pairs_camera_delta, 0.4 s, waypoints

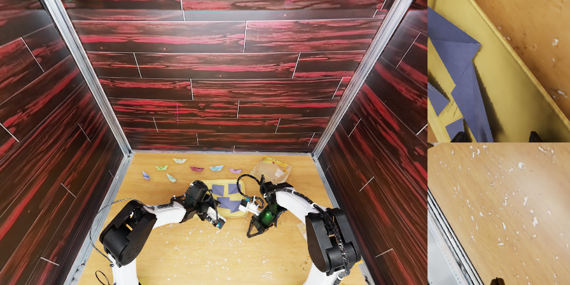R 145 372 764, -59 77 25, 57 19 80, 0. L 10 308 900, 59 26 76, -53 84 12, 42. Camera 888, -1 -70 -71

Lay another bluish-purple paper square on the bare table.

R: position x=+0 y=+0 z=+0 | L: position x=+5 y=-8 z=-3 rotation rx=+0.5 ry=+1.5 rz=-0.6 grip=+1
